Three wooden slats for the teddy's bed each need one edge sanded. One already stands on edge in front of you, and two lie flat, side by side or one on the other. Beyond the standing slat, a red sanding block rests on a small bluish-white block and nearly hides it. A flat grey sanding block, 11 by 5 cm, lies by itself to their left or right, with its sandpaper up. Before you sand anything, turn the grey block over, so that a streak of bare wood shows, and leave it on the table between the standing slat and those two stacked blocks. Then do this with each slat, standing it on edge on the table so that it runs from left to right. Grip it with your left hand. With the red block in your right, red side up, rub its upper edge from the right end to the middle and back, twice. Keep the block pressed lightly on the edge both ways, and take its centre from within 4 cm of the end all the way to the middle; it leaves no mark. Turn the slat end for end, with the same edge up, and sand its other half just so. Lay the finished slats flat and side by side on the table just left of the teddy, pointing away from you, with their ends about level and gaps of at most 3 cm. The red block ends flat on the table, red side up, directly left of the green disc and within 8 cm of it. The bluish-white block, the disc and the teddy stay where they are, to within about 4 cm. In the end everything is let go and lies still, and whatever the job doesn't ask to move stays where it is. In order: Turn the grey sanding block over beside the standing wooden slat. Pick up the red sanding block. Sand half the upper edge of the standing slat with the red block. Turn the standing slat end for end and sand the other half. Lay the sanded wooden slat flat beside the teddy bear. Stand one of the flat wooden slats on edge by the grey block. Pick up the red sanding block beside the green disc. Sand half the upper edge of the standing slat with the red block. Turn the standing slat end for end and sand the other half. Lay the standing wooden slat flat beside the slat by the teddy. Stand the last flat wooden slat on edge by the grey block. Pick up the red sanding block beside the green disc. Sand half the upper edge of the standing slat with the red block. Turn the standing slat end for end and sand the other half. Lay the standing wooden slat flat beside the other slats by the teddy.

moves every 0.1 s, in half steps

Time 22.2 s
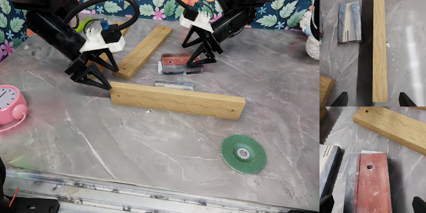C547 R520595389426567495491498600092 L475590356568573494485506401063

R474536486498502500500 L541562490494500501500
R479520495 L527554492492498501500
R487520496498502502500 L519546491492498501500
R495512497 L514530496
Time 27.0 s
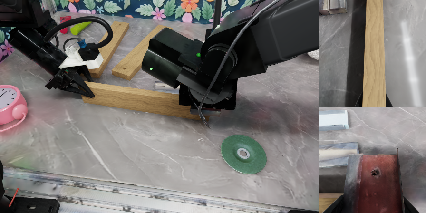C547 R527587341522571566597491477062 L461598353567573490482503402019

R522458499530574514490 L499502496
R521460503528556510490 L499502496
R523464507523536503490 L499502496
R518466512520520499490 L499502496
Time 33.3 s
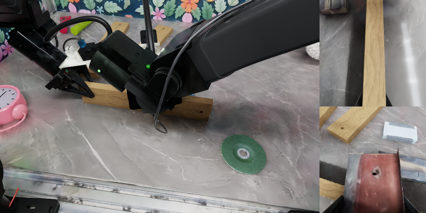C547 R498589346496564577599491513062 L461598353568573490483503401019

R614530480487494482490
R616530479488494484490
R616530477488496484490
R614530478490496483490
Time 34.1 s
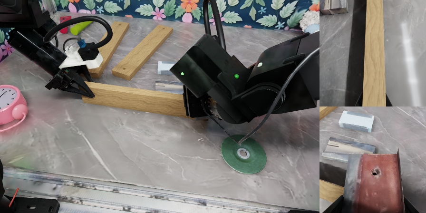C547 R525589342497564577599489512062 L461598353568573490483503401019

R578524479492538489490
R574522479496554488490
R535518487497572505490
R497518494501584524490
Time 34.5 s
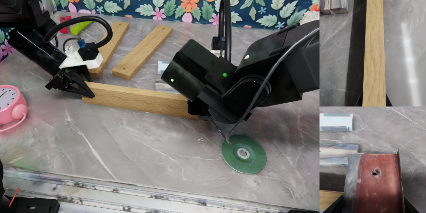C547 R529589341515565575599492487062 L461598353568573490483503401019

R484518498503586532490
R479516497503582536490
R473512494501558532490
R458512492500536530490
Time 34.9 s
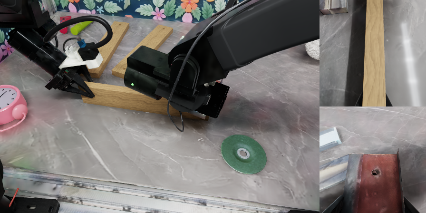C547 R524589344532565569589505454063 L461599353568573490483502401019

R440514492497520525490
R426514494494510517490
R417516498494506513490
R419518499493504509490
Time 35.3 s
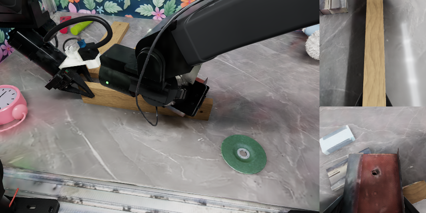C547 R513588345531566569586512450062 L461599353568573490483502401019

R419518499493504507490
R419518499493504505490
R419518499493504505490
R421520499492502503490
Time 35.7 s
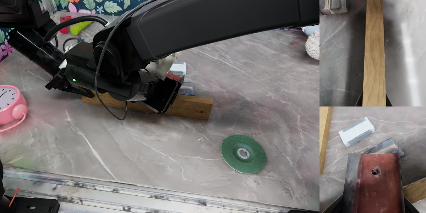C547 R499588348530566569585514450063 L461599353568573490483502401019

R425520499494494501490
R427520496494486499490
R431518496493472497490
R427518498495462497490
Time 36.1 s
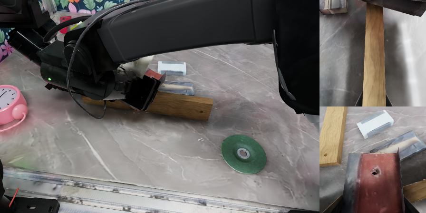C547 R490588349527566570588514454063 L461599353568573490483502401019

R435516499497448496490
R443516500499438496490
R484520500494430485490
R514524502490426471490
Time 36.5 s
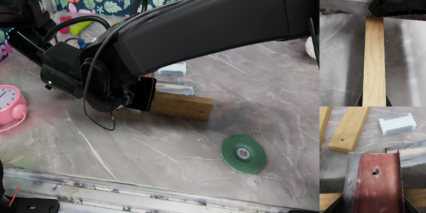C547 R486589347510563577599504484063 L461599353568573490483502401019

R533526503487430465490
R545526506486436460490
R559524506487456467490
R576524497488472469490
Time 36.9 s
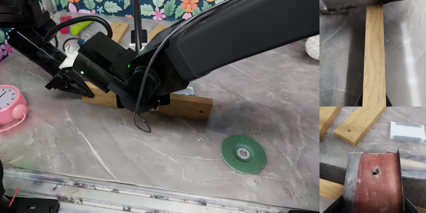C547 R492589347497564577599493510063 L461599353568573490483502401019

R591526487488484475490
R601528484489490479490
R606528481489494481490
R608528480490496483490
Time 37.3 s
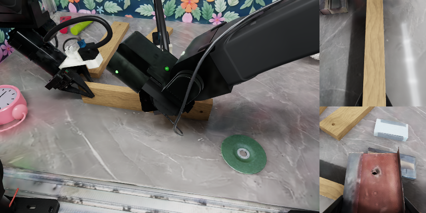C547 R504589345496564576598490514063 L461599353568573490483502401019

R606528479490496485490
R608528479488496486490
R606528479488496486490
R604528479488496486490
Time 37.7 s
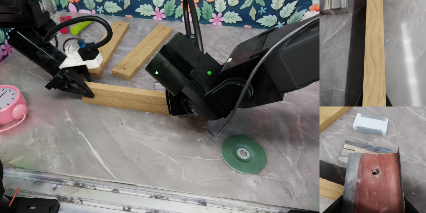C547 R518589343496565576598489514063 L461599353568573490483502401019

R594528479490496485490
R588528477490496485490
R572528480490496485490
R560528481488496488490
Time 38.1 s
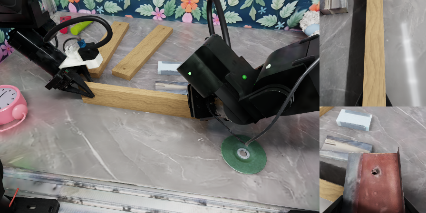C547 R528589342497564576598489514063 L461598353568573490483502401019

R542528484488496488490
R532528485488496488490
R528528486490496487490
R526528486490496487490
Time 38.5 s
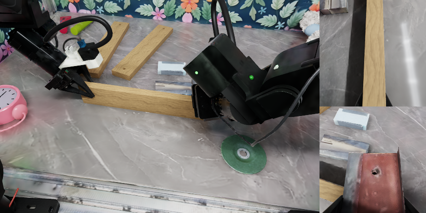C547 R529589341496565576598489514062 L461598353568573490483502401019

R526528486488496488490
R526528486488498488490
R526528484490498485490
R524526484490498485490
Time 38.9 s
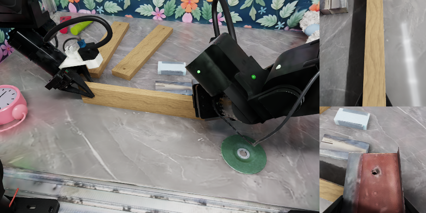C547 R530589342495565576598490515062 L461598353568573490483502401019

R524526484490498485490
R520524485489498492490 L500502498500502502540
R514520484488496498490 L500502498500502502540
R512504486487496506490 L500498502500502502539
R508486487488496514490 L505486520510502499510
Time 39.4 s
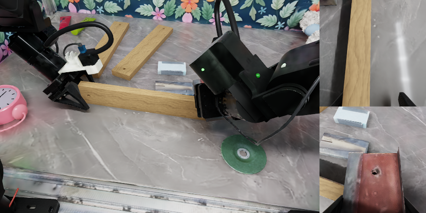C547 R531589341494567574598492515062 L460601350566574485483496402063

R510460497489492522490 L506482527514502496505
R505434507494486529490 L506482527516502496500
R523424531502476530490 L516480528516502500500
R537422549510466529490 L527480522517502504500
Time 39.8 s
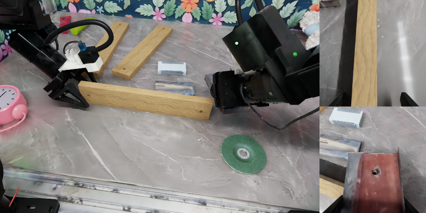C547 R537584341488571569599499517062 L460600351566574487483498401066

R576440568515462518490 L554474512517500520500
R592448580520458511490 L579466505517498534500
R597450587525458505490 L607470487514494553500
R591446588530458500490 L616482475509486565500
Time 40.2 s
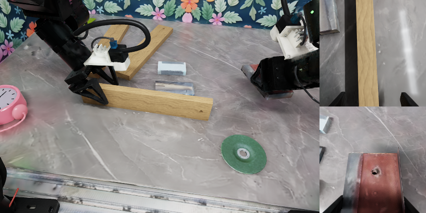C547 R565583352485573566598502520062 L476596349551585488476501403066

R555444575532460497490 L617494473507482578500
R526440569532464497490 L613494484512478583500
R490430560535468501490 L618492493515476579500
R482426555535476503490 L620502493515476577500
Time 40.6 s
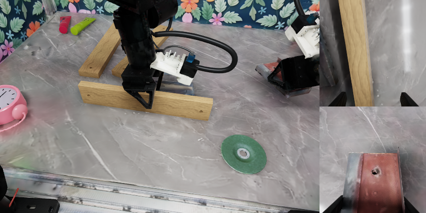C547 R574585355480574564595500530062 L499593344523597493474499403066

R477430548531484504490 L613514498515476563500
R478434546529488504490 L607520503517478548500
R482434545529492506490 L565530501513480535500
R482436543527492506490 L536536501510484525500
